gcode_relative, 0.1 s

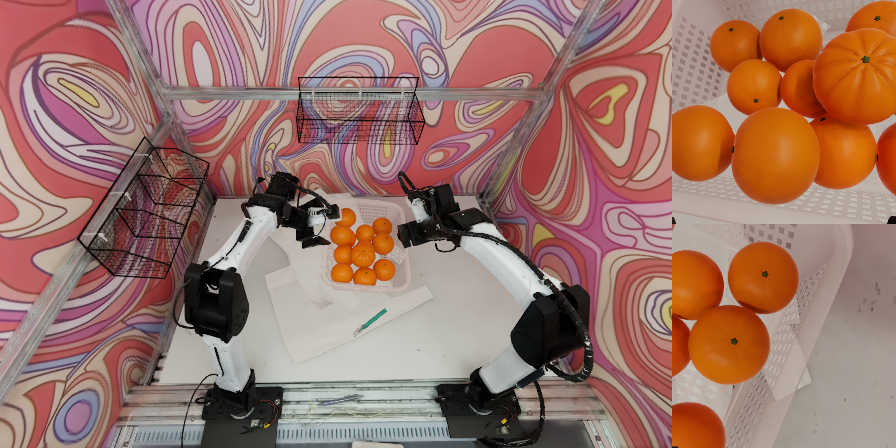R 408 -175 198, 55 16 -82, 32 -95 3, 91. L 416 89 210, 25 -68 -69, -95 -3 -31, 88. Camera -119 65 881, 63 -1 -77, -1 -100 0

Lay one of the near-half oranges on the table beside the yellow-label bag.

T1 G91 G1 X0.2 Y-0.3 Z-0.8 A-0.2 B0.0 C-0.1 S91.1
T2 G91 G1 X6.2 Y-5.6 Z3.4 A0.7 B0.9 C0.0 S88.5
